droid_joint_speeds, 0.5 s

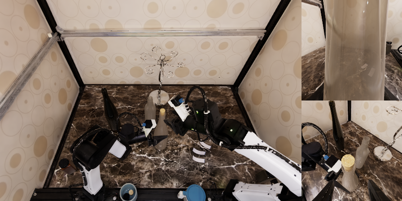R joints 49 69 72 -34 -1 -2, 252 -27 328, 57 66 -49, 76 -65 1, 56. L joints -34 105 28 77 43 1, 279 -5 160, 26 -97 0, -97 -26 -1, 65. Camera -127 54 899, 63 0 -77, 1 -100 0

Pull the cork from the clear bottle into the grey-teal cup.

[0.00, 0.07, -0.01, 0.08, 0.00, 0.00, 0.41, -0.01, 0.01, 0.00, 0.02, -0.01, 0.00, 0.73]
